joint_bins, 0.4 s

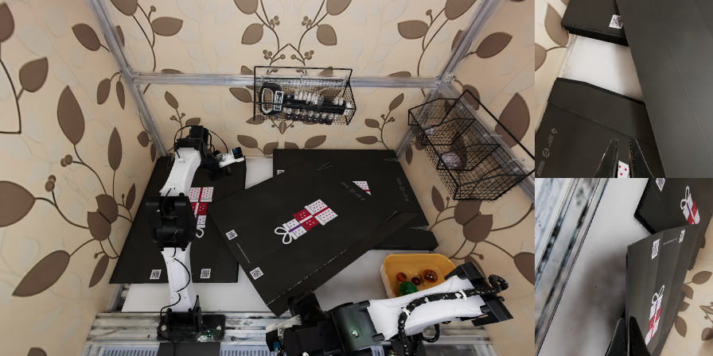R joints 102 81 63 -54 36 -26, 38 4 168, 54 38 -75, 65 38 66, 2. L joints -1 124 119 -64 29 70, 494 219 177, 32 -48 -81, -93 -30 -19, 9. Camera -123 79 885, 64 -1 -77, -1 -100 1

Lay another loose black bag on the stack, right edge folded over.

119 104 101 165 98 57 0 128 128 128 128 128 128 22
